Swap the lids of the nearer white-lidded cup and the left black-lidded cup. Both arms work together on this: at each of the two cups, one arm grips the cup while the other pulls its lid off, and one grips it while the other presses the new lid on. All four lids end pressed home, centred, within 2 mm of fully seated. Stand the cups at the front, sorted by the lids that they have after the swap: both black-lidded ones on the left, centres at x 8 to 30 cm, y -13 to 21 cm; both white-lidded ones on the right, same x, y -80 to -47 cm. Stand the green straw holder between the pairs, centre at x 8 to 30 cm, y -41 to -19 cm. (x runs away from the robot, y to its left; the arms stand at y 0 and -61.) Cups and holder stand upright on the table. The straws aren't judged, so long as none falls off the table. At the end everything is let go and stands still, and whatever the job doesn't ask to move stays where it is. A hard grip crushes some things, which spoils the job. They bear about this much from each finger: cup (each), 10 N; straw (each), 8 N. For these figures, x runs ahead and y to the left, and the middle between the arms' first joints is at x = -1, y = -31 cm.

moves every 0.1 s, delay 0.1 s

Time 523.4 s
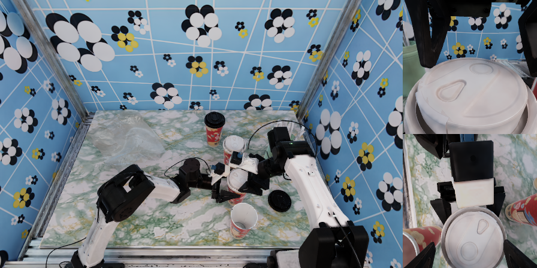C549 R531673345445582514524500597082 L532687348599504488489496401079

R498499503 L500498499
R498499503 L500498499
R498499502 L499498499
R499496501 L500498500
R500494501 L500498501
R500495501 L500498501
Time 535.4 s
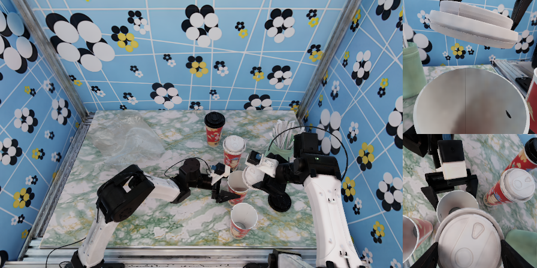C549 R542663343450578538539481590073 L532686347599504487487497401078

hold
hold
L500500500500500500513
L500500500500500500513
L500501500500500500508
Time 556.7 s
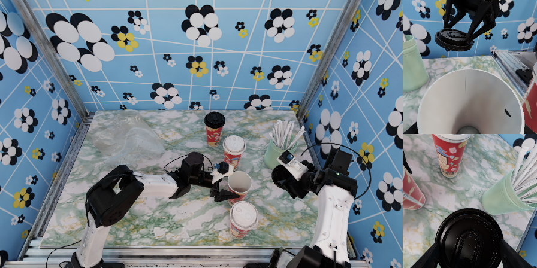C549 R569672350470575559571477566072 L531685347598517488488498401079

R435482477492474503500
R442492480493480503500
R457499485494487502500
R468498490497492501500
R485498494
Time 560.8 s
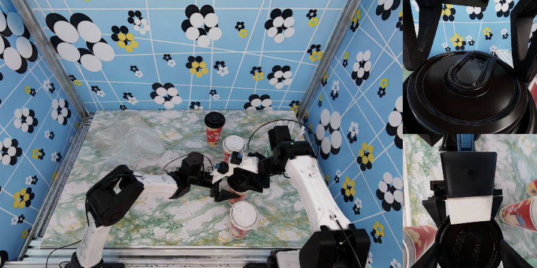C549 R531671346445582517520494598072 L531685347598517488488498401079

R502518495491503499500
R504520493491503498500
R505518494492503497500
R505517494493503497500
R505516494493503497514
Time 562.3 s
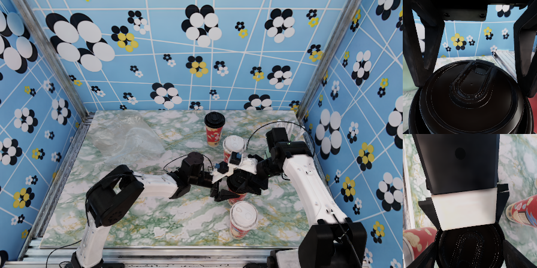C549 R530675346445582513524501597078 L531686347598517488489498401079

R505512493498494495500
R506512493494500496500
R504503497498502498500
R501493501502501500500
R501485501506501500500
R501476501510501500500
R502466502514501500500
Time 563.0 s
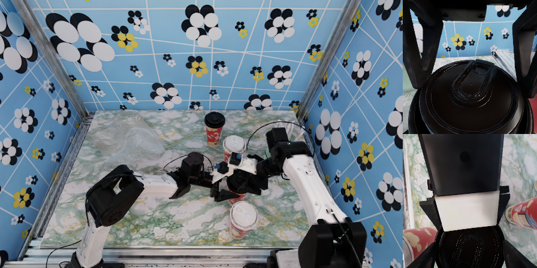C549 R530675346444582514522499598078 L531686347598517488488498401079

R500456502517500501500
R499461503515500502500
R499470503511500502500
R498481502507499502500
R498484502506499502500
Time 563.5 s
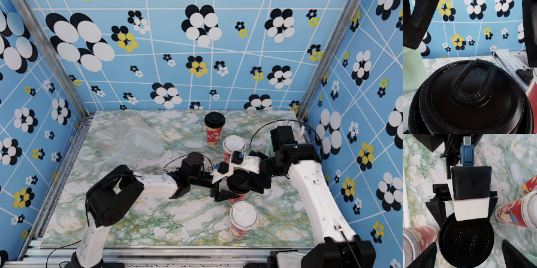C549 R531668345445581522523489597078 L531686347598517488488499401079

R498484503506499502500
R498484503506499502500
R498485502505499502500
R498488501504499501500
R498493499
R498497499
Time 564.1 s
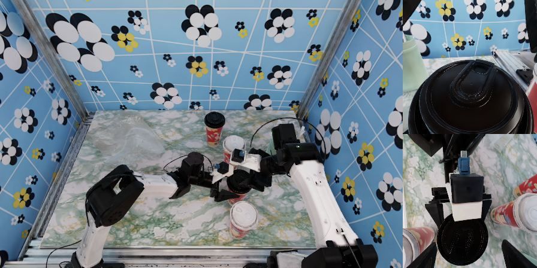C549 R531664346445579526523485596078 L531686347598517488488499401079

hold
hold
hold
hold
R500488501505500501500
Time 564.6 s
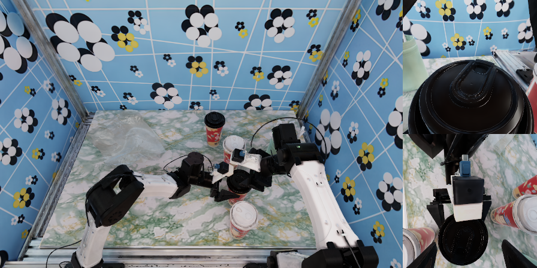C549 R531664346444579526523485596078 L531686347598517488488499401079

R500475501510500501500
R513467496515506501500 L499491500
R526465490518512500500 L498482500501499499500
R536487497514519505500 L482473499501492498500
R538510507508522510500 L467463499502484496500
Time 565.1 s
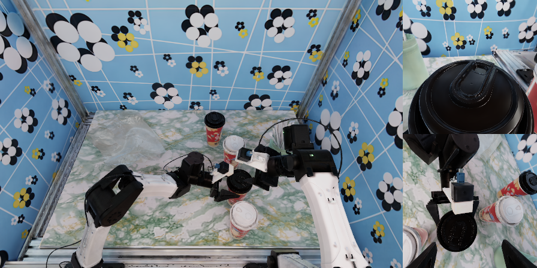C549 R535653344446572542529469590078 L530685347598518489490497401079

R528536524502521516513 L452463499503476495500
R518541537502520521513 L447463504505470493500
R507540546504520523508 L444468509505466492500
R503535551507521524500 L443473512505464492500
R501528554510522525500 L442474515505463492500
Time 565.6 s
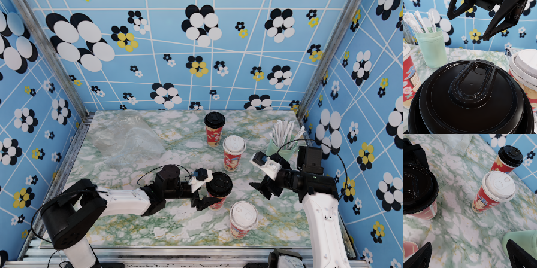C549 R543668350446562557558478579090 L509682342596522518519498402079

R499526556511522525500 L441472515505463492500
R497522553512520524500 L440472516505463492500
R497517551512519523500 L439474515505463492500
R501507545513517519500 L438478515503463492500
R503500539513515515500 L436484515502462494500
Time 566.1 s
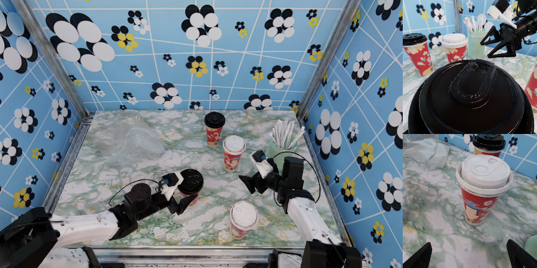C549 R540686364445546570578497563090 L485677344579519558559501419079

R505491528513512509500 L434488515501462494500
R505488518511509505500 L432490514501462495500
R505489510508507502500 L431493514500462495500
R505494506505505501500 L431494514500462496500
R504500503503505501500 L430495513499463496500
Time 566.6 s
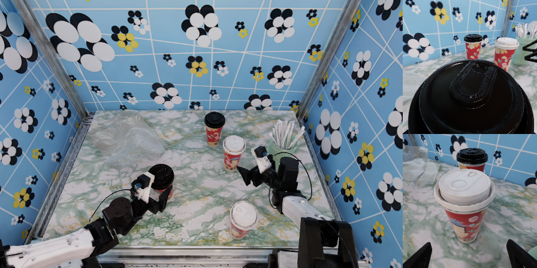C549 R540685372447534578583500556090 L457674348543514589590501457079

R504502502502504500500 L429497512499463497500
R503502502501503500500 L427497511500463497500
R503500502 L427499511500462497500
R502501502 L427499509500463497500
L429498508501463496500
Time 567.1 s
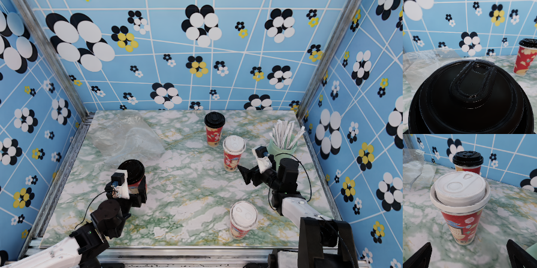C549 R541685373450532580585499553091 L434673351504513599600500496079

R500502500 L429495506502464496500
L431494506503465496500
L432492505504465496500
L434490506505466495500
L437487507506467495500
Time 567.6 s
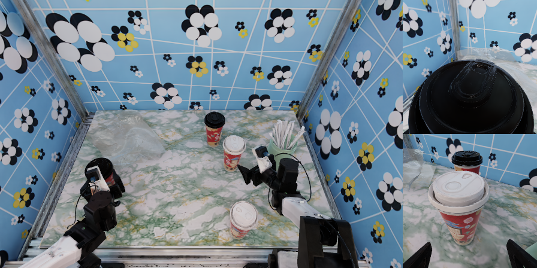C549 R541685373450532581585499553091 L405675353458515590591501542079

L438480508509467495500
L439475509512467495500
L439475509513467496500
L439477509514468497500
L439479509514468498500
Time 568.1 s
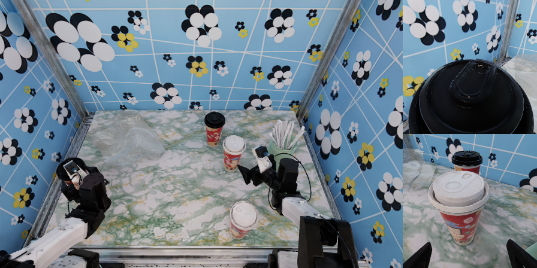C549 R541685373450532581585499553091 L379677355423517562563505577079

L455492508511476499500
L470506507508483499500
L486511504506491499500
L493510504506495499500
L495503503507496500500
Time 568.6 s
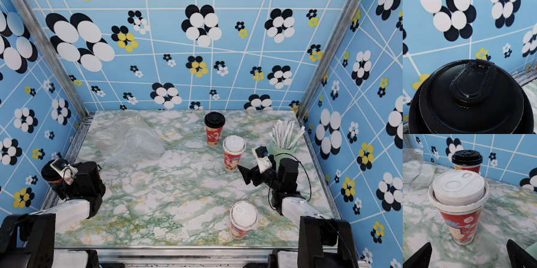C549 R541685373450533580585499553091 L365682356410517541542506590079

L496502501507497500500
L497503500506497500500
L497503500505498500500
L497503501505498500500
L497504501504498500500
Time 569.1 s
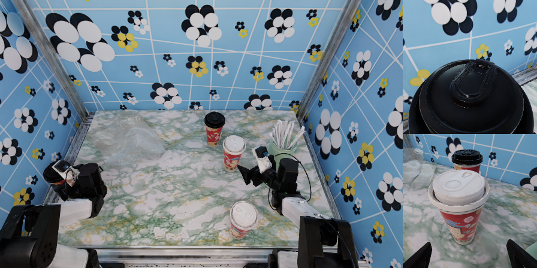C549 R541686373450533580585499553091 L365685356410517540541506591079

L497501501504498500500
L497501501503498500500
L498501501
L498501501
L498501501
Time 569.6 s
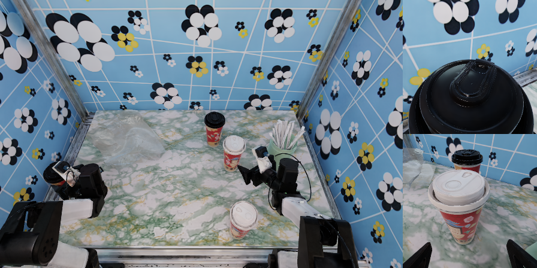C549 R541686373450533580585499553091 L365686357409516539540504591079

L498501501
L498501501
hold
hold
hold
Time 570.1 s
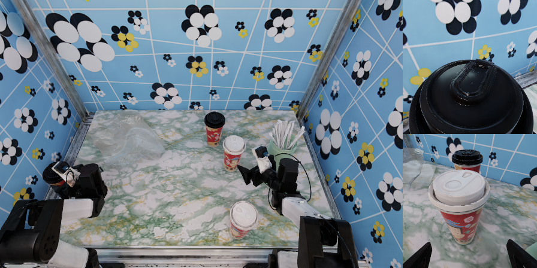C549 R541686373450533580585499553091 L364686356409515538539503592079

hold
hold
R491502510500498500500 L501500501500501499512
R481504520499495500500 L501500501500501499512
R472506532498492500500 L501500501500501500508
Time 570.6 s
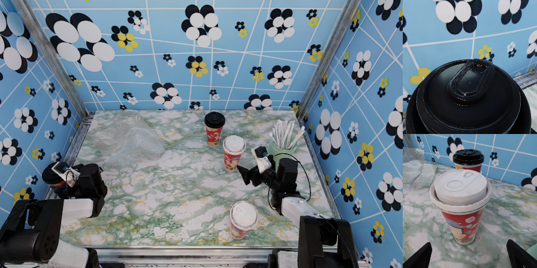C549 R539687373448534579584500555091 L364686356409516538539503592086

R471502541499492500500 L500498501
R476497539501493500500 L513497496502506500500
R480496532501495500500 L526497491504511500500
R489497520 L546496483506520499500
R494498512 L560493480508526499500
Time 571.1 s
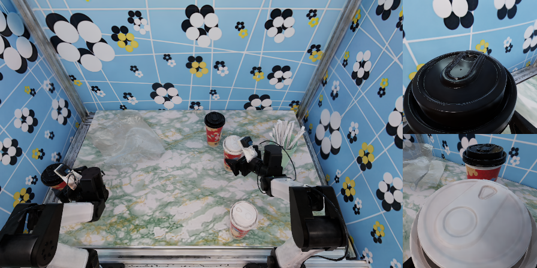C549 R528689385440536571577502564091 L371688354413517547548503588090

R499500507 L571492485507529497500
R500500507 L576495491502529497500
R500500507 L578499495497527498500
R500500507 L576504495493525500500
R500499506 L573502502492524500500
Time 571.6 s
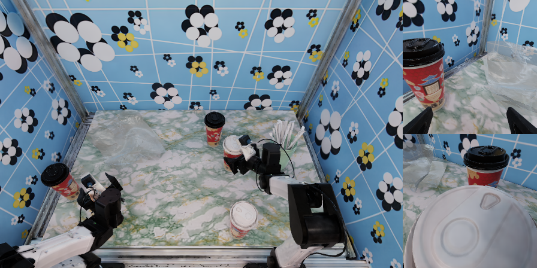C549 R528689386439536571577502564091 L401685352442516580580494559090

R500498504 L572498509493524500500
R500498502 L571498519494525500500
L574498527494528500500
L575495537495531499500
L580488545496534497500
